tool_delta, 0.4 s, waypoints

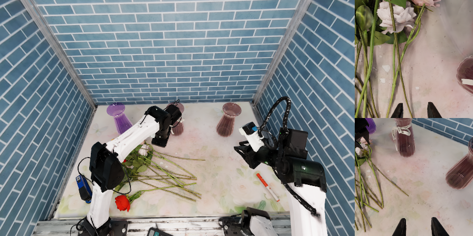R 232 555 302, -46 61 64, 81 -1 59, 27. L -94 700 413, -11 98 16, 26 -12 96, 27. Camera 846, -1 78 63, 100 2 0

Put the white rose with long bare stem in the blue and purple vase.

R499501501500500502499 L503482517514503497499
